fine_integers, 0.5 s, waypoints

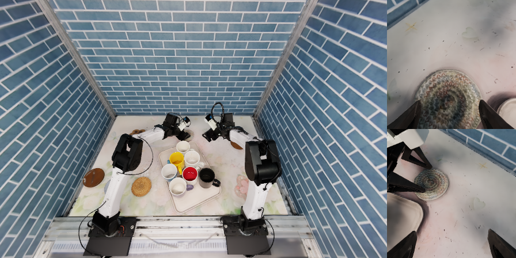R 495 -165 109, 52 54 -66, 71 -70 -1, 86. L 540 -15 41, 44 -58 -69, -79 -62 2, 73. Camera -56 -60 801, 64 -1 -77, -1 -100 1
49460,-16463,10942,-24025,-9906,-10760,8552,54047,-1544,4057,23386,-11288,9949,7332

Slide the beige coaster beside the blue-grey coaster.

49458,-16462,10941,-24030,-9888,-10742,8618,54960,-2417,3748,23485,-11214,9878,7334
